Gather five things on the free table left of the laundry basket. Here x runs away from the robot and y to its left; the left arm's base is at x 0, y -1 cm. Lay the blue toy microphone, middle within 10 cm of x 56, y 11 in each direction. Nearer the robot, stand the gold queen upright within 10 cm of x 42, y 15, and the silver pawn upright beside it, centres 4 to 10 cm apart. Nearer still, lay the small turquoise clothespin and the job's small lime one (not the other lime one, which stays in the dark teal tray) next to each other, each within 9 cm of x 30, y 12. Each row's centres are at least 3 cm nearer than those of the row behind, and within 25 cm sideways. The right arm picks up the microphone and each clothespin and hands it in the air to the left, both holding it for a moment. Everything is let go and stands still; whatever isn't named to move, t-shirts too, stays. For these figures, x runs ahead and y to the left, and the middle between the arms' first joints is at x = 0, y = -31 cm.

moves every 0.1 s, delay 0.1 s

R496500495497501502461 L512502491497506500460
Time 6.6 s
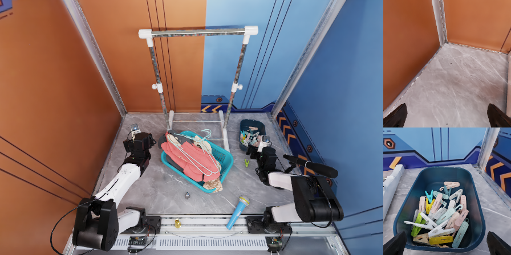C550 R597692379516534593599498484096 L430673374455536582589512544094

R492501489494502504461 L523503483494511501460
R485501479489504507479 L542507467488521502468
R481500471486506510500 L554512456484528503488
R480503463482507512500 L561520448480534504494
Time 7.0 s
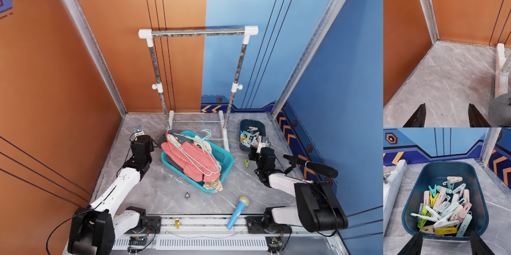C550 R593692376514540591599500484058 L439672368466539586594513531048

R481506458480509512500 L562528444477537505500
R481510451477509512500 L562534441476539506500
R481513445475509511500 L561535438476540506500
R482511439473509511500 L560534436476541506500
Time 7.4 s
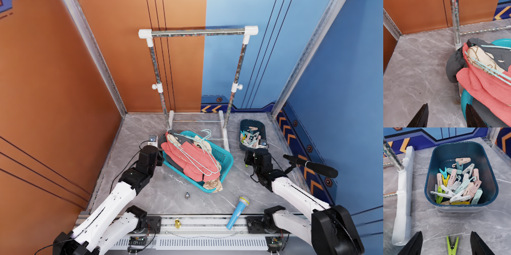C550 R584691364510555583598510482058 L459674351499552586598517490045

R482509435472509511500 L558531435477542505500
R480507428469510512500 L556528434478542505500
R479506423466511512500 L555523434480542504500
R476504415462514512500 L554524436481540503500
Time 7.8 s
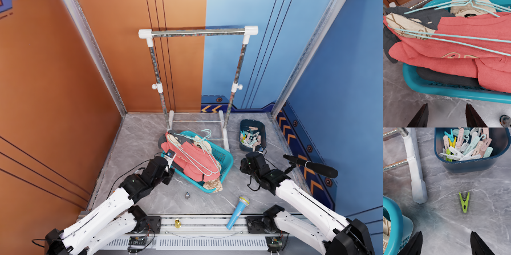C550 R572692345501577564595519476058 L478684327533571562579514441045

R474502410458516512500 L553526440483538502500
R475503405456519508500 L544534453486530502500
R478503402455522504500 L535540464488524501500
R481508402457524500500 L521538480493514500500
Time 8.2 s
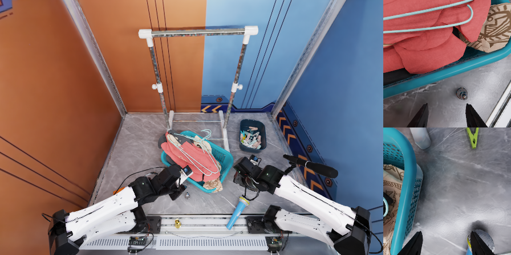C550 R558693320493595531591519463058 L491693311547581534553505415045

R482512405460525498500 L513530490497508498500
R488522419467523496500 L510512498501504496500
R491529433473521495500 L509501500502503495500
R499533457482517495500 L508497500501502496500
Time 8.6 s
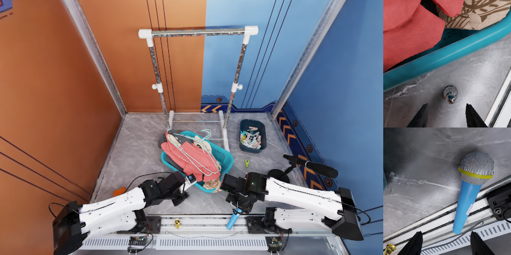C550 R550698297495600501585505448058 L492701309548583529549502413045

R503532475489512496500 L505498499501502498500
R503519489495508498500 L503500498
R503508494498505498500 L502501498
R504502496499503498500 L502501499
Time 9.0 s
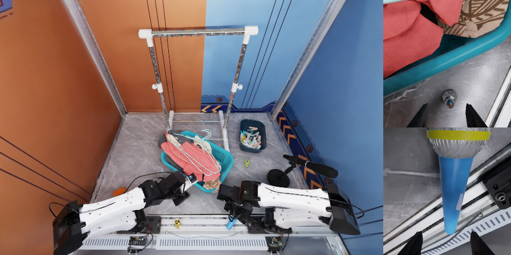C550 R549707289496599490579497439058 L493701309550582530549502413045

R507501496499502496500
R509501496499501495500
R510501496499500495500
R510501496499500495500
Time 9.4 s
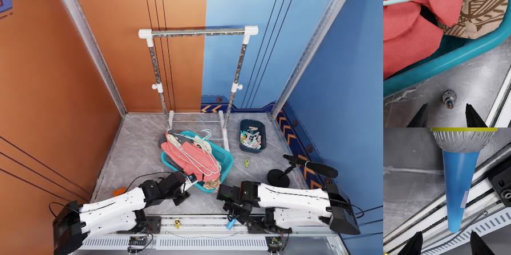C550 R548707289494599490578499437058 L493700309550581530549502413045

R510501496499500495500
R510501496499500495500 L500501498
R511501496499500495500
R511501496499500495500
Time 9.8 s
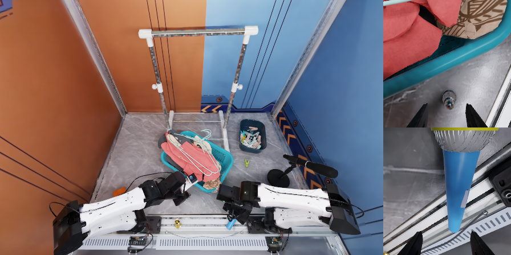C550 R548707289494599490578499437058 L493701309550581529548502412045

R511501497499500495500
R511501497499500495500
R511501497499500495500
R511501497499500495500
R511501497499500495500
R510501497499500495500
R507501498499500496500
R505501499
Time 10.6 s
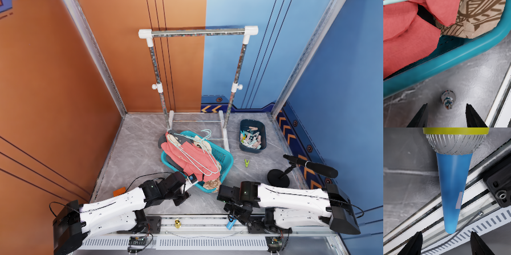C550 R550707288496599490578496438058 L493701309550581529548502412045

R503501499
R502501499
R502501500
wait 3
R502511497 L502511500
R503522495 L504521499
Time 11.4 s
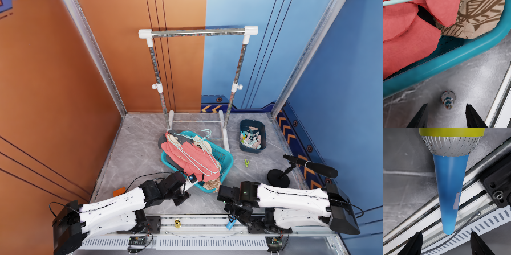C550 R550708288498599489578495438058 L493701308551581529548502412045

R502532495 L504529500
R496535498 L505530503
R490529501501501505500 L507521506502498496500
R487522502502501506500 L510513508503498495500
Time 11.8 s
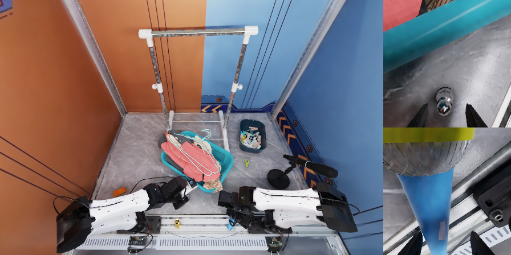C550 R555718285504599488578489438058 L492712306547584526546502411045

R486511503502500507500 L511503508503498495466
R487507500500500506500 L510497508503498495466
R490505497498500505500 L507496507502498496482
R492505495497500504500 L505497506501498497495
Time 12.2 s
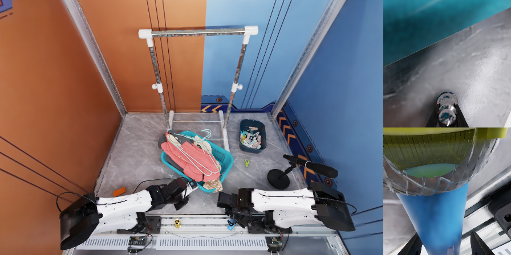C550 R554721288502600493578494438058 L493714307549583527546502411016

R493505495497500504500 L503498504501498498495
R494504494496500503500 L503499504501498498495
R494504494496500503460 L503499503500498499505
R494504494496500503460 L502499504
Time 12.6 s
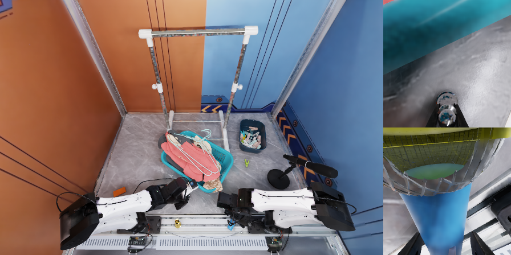C550 R553721288501600493578495437039 L494714307550582528546502411016

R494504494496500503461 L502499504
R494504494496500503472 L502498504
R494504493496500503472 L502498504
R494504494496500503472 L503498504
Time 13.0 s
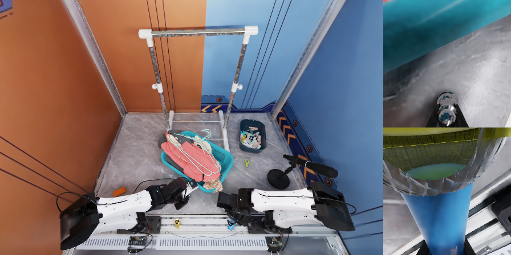C550 R553721288501600494578495437029 L493714307550582528546502411016

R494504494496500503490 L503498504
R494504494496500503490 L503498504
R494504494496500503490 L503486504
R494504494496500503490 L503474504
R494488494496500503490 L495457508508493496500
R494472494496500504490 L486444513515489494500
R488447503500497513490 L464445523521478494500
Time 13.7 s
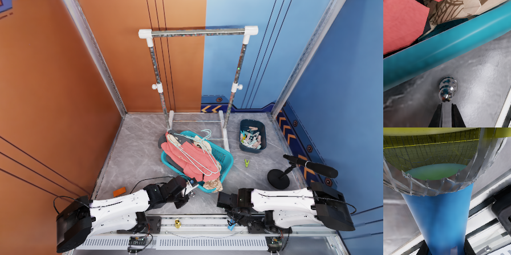C550 R553720287501600492578494437029 L494707308553579531548503412012

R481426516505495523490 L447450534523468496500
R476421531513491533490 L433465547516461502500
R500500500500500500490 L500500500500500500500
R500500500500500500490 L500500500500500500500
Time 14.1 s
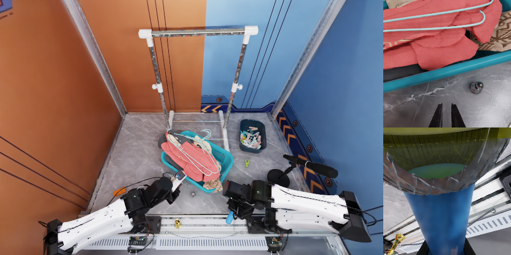C550 R546701292477597498577517439029 L484693316548565558568514428012

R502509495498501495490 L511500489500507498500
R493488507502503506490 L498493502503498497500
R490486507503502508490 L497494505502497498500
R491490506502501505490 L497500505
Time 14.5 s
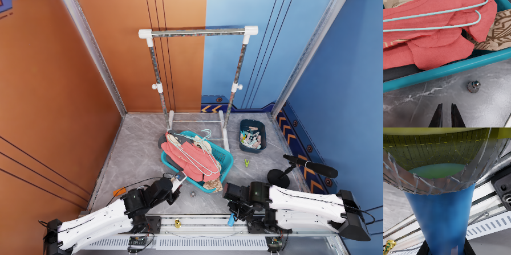C550 R549705290484599495579510439029 L486693313553565555564512424012

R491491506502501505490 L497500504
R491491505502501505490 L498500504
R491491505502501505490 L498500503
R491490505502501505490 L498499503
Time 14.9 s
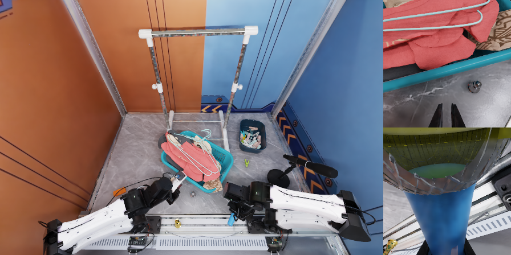C550 R549705290483598495579510439029 L485693314552565555564512424012

R492476505502501505490 L503504499502496499532
R493461505502501505490 L508508495503494497532
R487439514506499515490 L516516490504490494518
R484427522509497524490 L520520490504486491500
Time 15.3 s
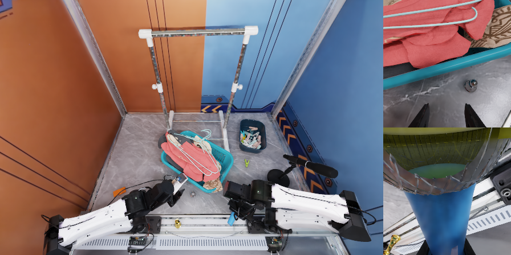C550 R548699291481598496578512439029 L487695311553565555563513424042

R480428533516493534490 L522519497502484488500
R475434538521489540490 L522515504500484486500
R467440545527487543490 L521507512500485484500
R458438551532486546490 L522503512500489485500
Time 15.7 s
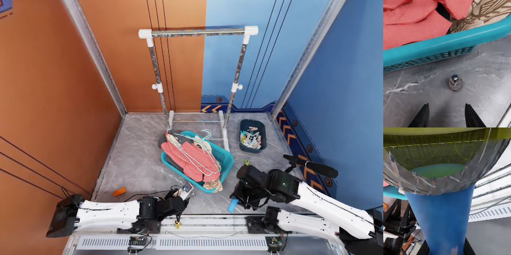C550 R543679303449585510567547443029 L494707306549565557569510428043

R451441554533485545490 L521500513500493487500
R448439555534485545490 L519499515501495489500
R449439552533484544490 L517499516501496491500
R452439549532484543490 L516502516501497493500
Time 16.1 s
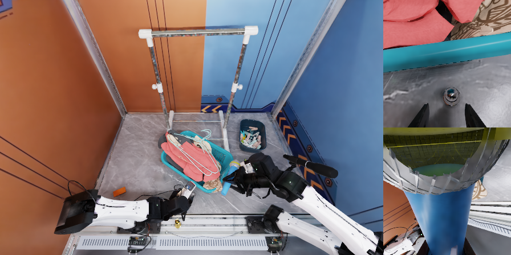C550 R533670319422558522547578460029 L499710309551563559573505432043

R459440544531484540490 L515503514502499495500
R464440539530484538490 L514503513502500496500
R470443535529483535490 L511500510502500496500
R475444532529483534490 L509498509502500496500
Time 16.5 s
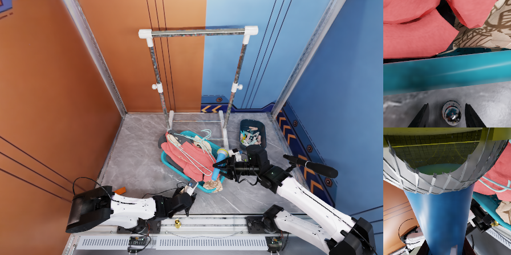C550 R523667331409535521529591471029 L502713312551563559574504433043

R477450532528484530490 L507496506502500496500
R478455532527484527490 L504497505502500497500
R478460531526486523490 L502498504
R479462530525489521490 L501499504
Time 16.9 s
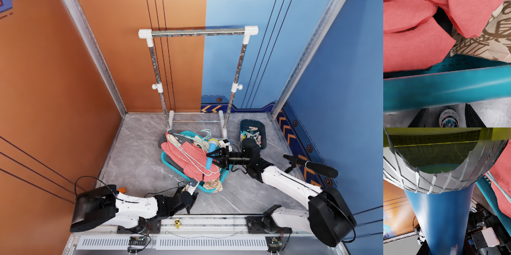C550 R515666343402514512511597480029 L504712313553561559573502432043

R482459525525492518490 L500500504
R486459521524495515490 L499500504
R493460512521496512490 L499500504
R497464506518497509490 L499500503
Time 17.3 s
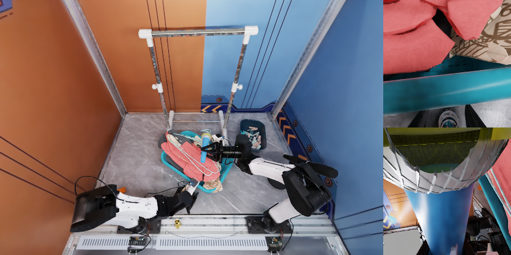C550 R509665352400503507502599488029 L504712313554560559573502432043

R499467502516498508490 L499500503
R500471502515499507490 L499500503
R500472502514499507490 L499500503
R500473502513499506490 L499500503
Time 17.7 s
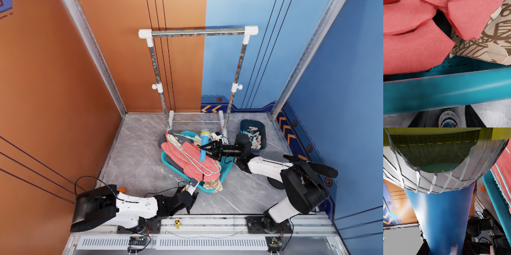C550 R509664352400501506501600491029 L504712313554560559573502432043

R500473502513499506490 L499500503
R500474502513499506490 L499500503
R500474502513499506490 L499500502
R500474502513499506490
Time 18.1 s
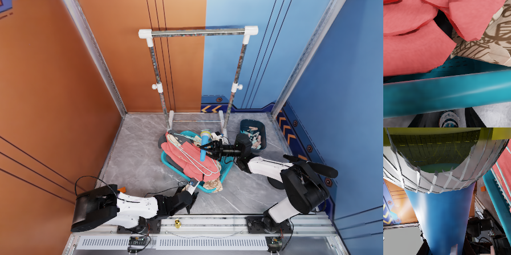C550 R509663352400501506501600491029 L504712314554560559573502432043

R500474502513499506490
R500474502513499506490
R500476502512499506490
R501481502510500505490
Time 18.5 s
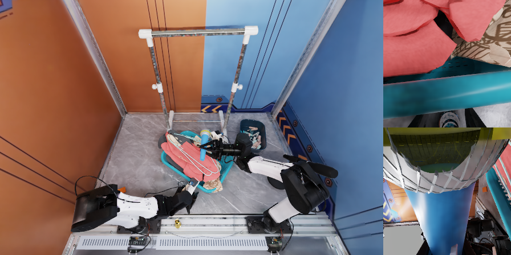C550 R508661352400499505499600495029 L504712314554560559573502432043

R501488501507500503490
R501493501504500502490
R501494501504500501490
R501494501504501501490
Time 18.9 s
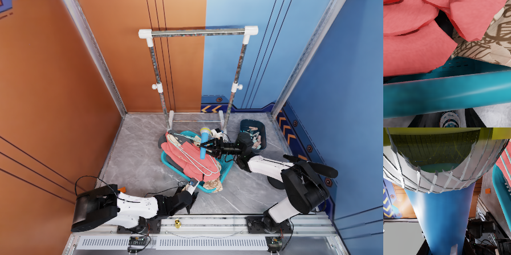C550 R508658352400497504497600499029 L504712314553560560574502432043

R501494502504501501490
R501494502503501501490
R501494502503501501490
R501495502503501501490
R501495502503501501490
R501495502503501501490
R501495502503501501490
R501495501503501501490 L500503497500501501500
R501495502503501501490 L499505494499502502500
R501495501503501501490 L499506493499502503500
R501495501503501501490 L500506493499502502500
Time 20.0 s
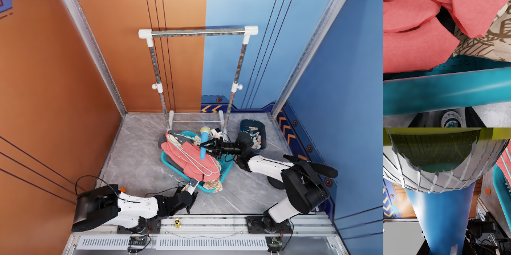C550 R508658352400496504496600500029 L503713314553560560574503432043

R501495501503501501490 L499505494
R501495501503501501490 L498504496
R501495501503501501490 L499502498
R501495501
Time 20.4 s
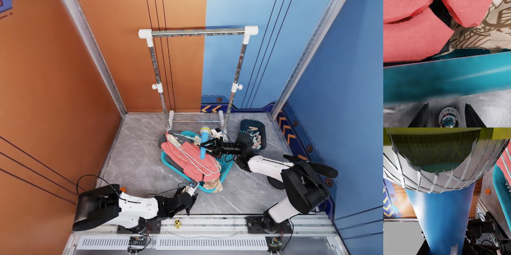C550 R508658352400496504496600500029 L503714312553561559573504431043

R501495500
R501496500 L500500498500500500479
R501496500 L500500498500500500479
R500497499 L500500499499500500488
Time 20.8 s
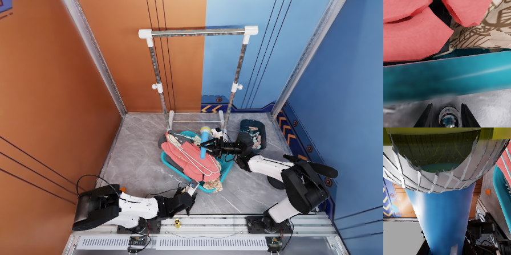C550 R508657352400496505496600501029 L503714312553561559572504431028

R500497499
R500497499
R500497499
R500497499 L501500498499501500488
R500497499 L501500498499501500488
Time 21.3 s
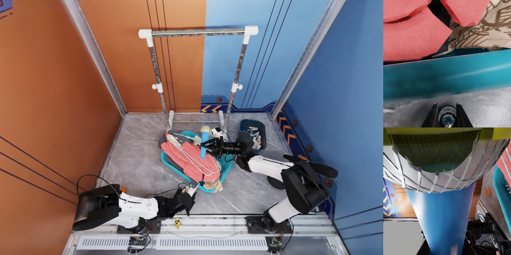C550 R509657353400496505496600502029 L503714312553561559572504431020

R500497499 L501500499499501500493
R500498499 L501500499499500500495
R500498499 L501500499499500500495
R500498499 L501500498499501500495
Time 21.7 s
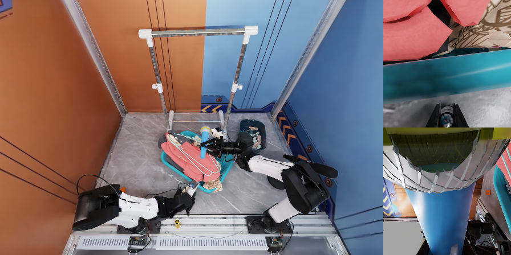C550 R509657353400496505496600502029 L503714312553561559572504431016

L500500499499500500505
hold
hold
hold
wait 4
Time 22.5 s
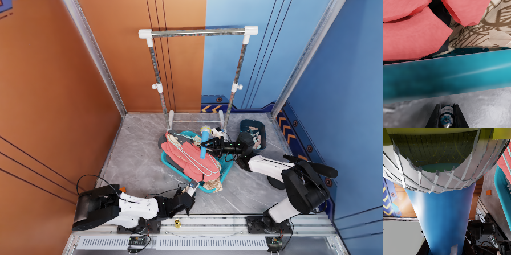C550 R509657352400495505496600503029 L503714312553561559573504431016

hold
hold
hold
L498493495
L494486491
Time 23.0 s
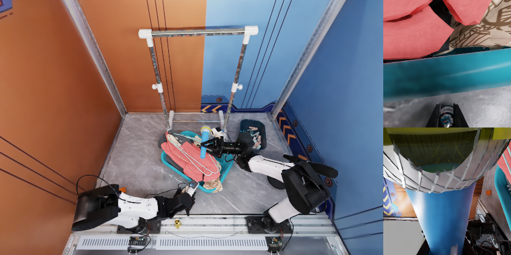C550 R509657352400495505496600503029 L502714312552562559573504431016

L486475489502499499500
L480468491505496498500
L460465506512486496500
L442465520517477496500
